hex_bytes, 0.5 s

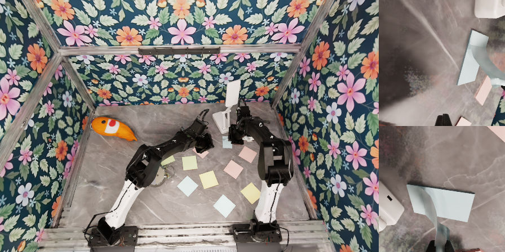R 215 926 558, -25 94 23, -5 23 -97, 8. L 121 949 529, 67 72 19, 70 -69 18, 0. Camera 988, 0 82 57, 100 0 0

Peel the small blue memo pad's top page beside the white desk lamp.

7E47337CA7F8801802FFF800800800800800800FFF
